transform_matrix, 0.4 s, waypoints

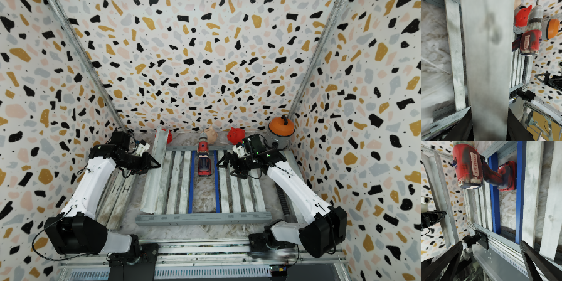R 258 -121 242, 28 66 -70, -11 -70 -70, 94. L 292 195 249, 23 -59 -77, -2 -80 60, 33. Camera -144 -22 891, 67 -5 -74, -9 -100 -1
right matrix: 0.955 -0.109 0.277 0.258 -0.272 -0.703 0.658 -0.121 0.123 -0.703 -0.701 0.242; gripper: 0.094
left matrix: 0.972 -0.017 0.235 0.292 0.129 -0.798 -0.589 0.195 0.197 0.603 -0.773 0.249; gripper: 0.033

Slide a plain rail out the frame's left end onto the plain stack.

right matrix: 0.948 0.014 0.318 0.279 -0.293 -0.354 0.888 -0.109 0.125 -0.935 -0.331 0.309; gripper: 0.093
left matrix: 0.968 -0.028 0.249 0.287 0.207 -0.470 -0.858 0.107 0.141 0.882 -0.449 0.311; gripper: 0.000
